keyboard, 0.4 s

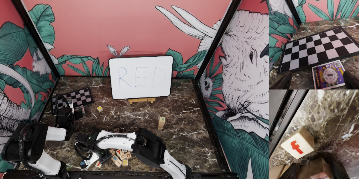R -155 860 234, 2 100 0, -61 1 79, 58. L -396 808 504, -30 40 87, 95 23 22, 93. Camera 893, 1 77 64, 100 -2 0

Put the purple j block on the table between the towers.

R> d1 r1 w3 q9
